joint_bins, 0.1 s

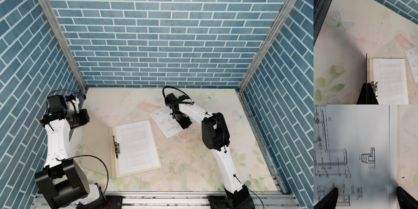R joints 29 141 119 -66 21 88, 450 -122 15, 20 -30 -93, -85 -52 -2, 84. L joints 26 81 72 -49 24 0, 343 391 204, 61 -15 -78, 21 -91 34, 3. Camera -130 55 896, 63 -1 -78, 0 -100 1

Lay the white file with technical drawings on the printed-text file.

128 128 128 128 128 128 116 128 128 128 128 128 128 0
